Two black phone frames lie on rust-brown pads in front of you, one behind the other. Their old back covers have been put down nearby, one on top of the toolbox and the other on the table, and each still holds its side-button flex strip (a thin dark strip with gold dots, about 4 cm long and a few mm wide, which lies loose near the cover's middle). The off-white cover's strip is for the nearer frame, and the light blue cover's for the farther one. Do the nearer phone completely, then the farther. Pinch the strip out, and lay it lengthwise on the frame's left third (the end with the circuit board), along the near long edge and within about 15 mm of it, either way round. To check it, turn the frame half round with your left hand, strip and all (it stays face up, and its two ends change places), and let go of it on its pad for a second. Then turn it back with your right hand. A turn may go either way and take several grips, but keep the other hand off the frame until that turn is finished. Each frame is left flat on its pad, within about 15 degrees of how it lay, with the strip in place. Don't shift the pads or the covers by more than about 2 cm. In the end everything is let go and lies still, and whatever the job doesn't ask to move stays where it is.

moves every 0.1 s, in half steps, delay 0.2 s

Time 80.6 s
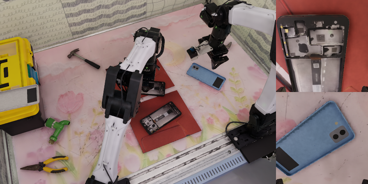C559 R578690404500600499466501594091 L510701383500600501511500599090

L499506496
L499506496
L499506496
L499506496
L500510492
L500514488498498500500
L502518487
L503514495504496499500
L507506507507496497500
L509504513509496496500
L509502515509496496500
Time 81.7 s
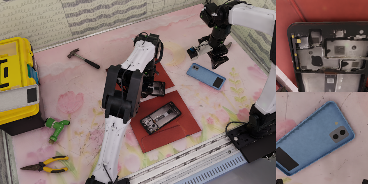C559 R578690405500600499466501594091 L509707379498600495511506599090

L509508515509496496500
L509510515509496496500
L509514515507498497500
L509512515507498497500
L509512515507498497500
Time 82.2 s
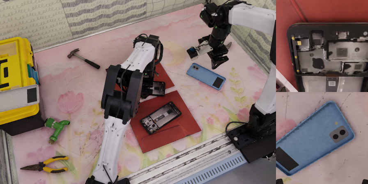C559 R578690405500600499466501594091 L509707379498600496511504599090

L509512515507498497500
L509512515507498497500
L509512515506498497500
L509512515506498497500
L509512515506498497500
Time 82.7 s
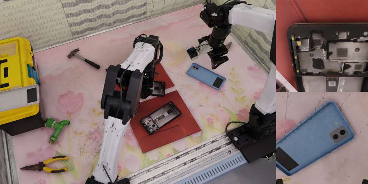C559 R578690405500600499466501594091 L509708379498600496511504599090

L509512515506498497500
L505510507506498497496
L502510498506500497500
L502510498506500497494
L501508496502500500494
L501506494498500500494
L500506492496500501494
L500506492496500501494
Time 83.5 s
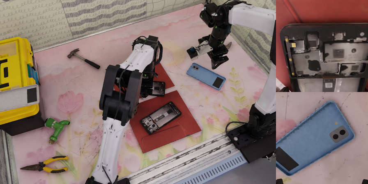C559 R578690405500600499466501594091 L509708380500600500510500599082

L500506492496500501494
L500506492496500501494
L500506492496500501494
L500506492496500501494
L500506492496500501495
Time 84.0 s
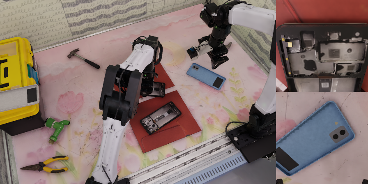C559 R578690405500600499466501594091 L509708380500600500510500599073

L500506492496500501495
L499480492496500501507
L499458492
L499448492
L502442498
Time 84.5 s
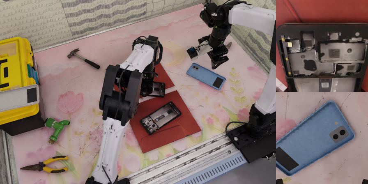C559 R578690405500600499466501594091 L509708379500600500510500599073

L502454502
L502466502
L501472504
L503472506
L503472507506500499500
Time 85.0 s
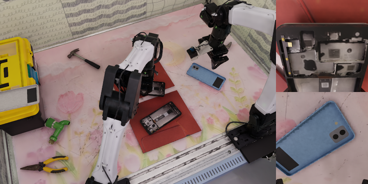C559 R578690405500600499466501594091 L509704378499600497510503599073

L504474509506500499500
L502476510506500499500
L501480508
L500486502
L500490500
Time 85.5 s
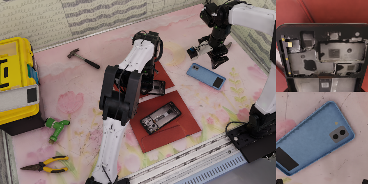C559 R578690405500600499466501594091 L509702379499600498510502599073

L498490502
L498490502
L500490502
L500492502
L500494502
hold
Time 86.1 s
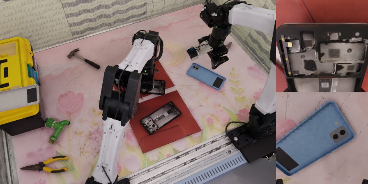C559 R578690405500600499466501594091 L509701379499600498510502599073

hold
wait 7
L500502502500524500500
L501504506500548498500
L502504510500588498500
L504504511500620498500
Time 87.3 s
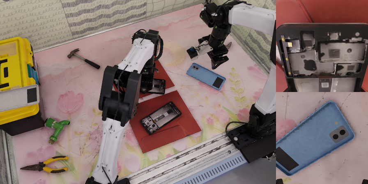C559 R578690405500600499466501594091 L509700379499600499511501599073

L509506513500642500500
L508514509496652501500
L507520507494658503500
L505528507493660503500
L507532505493662505500
